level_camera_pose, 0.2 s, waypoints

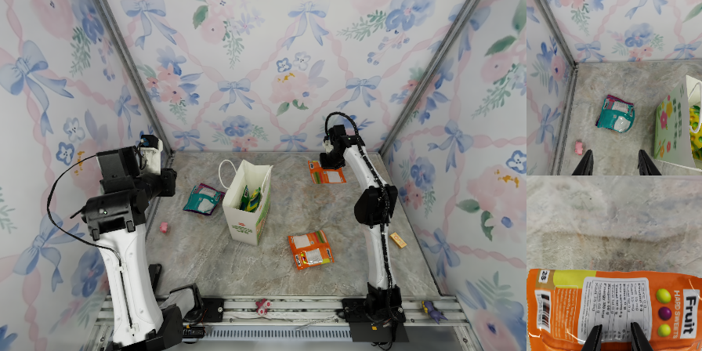R 295 779 675, -8 93 35, 99 5 9, 24. L -265 488 391, 2 59 81, 100 0 -2, 40. Camera 887, 1 78 62, 100 -1 0
R574695419492593535599505509024 L434622348502559581600500498040

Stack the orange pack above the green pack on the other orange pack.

R573691419492593537599504510022
